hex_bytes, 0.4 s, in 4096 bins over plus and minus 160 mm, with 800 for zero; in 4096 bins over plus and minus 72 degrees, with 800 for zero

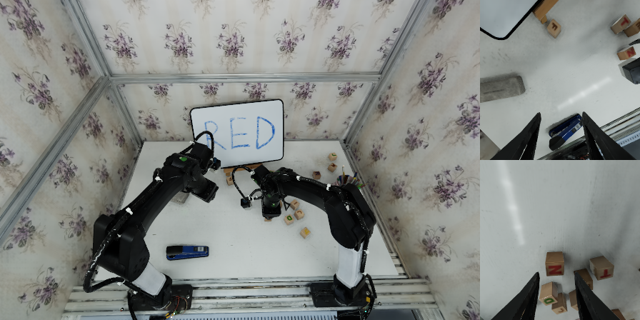R 120 822 426, -4 100 5, -1 -5 100, 45. L -119 702 437, 14 96 24, 86 0 -51, 56. Camera 875, 1 76 65, 100 -1 0

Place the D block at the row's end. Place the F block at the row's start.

6E27E578C8347BEBD76FCA80863B838ED9505E3720
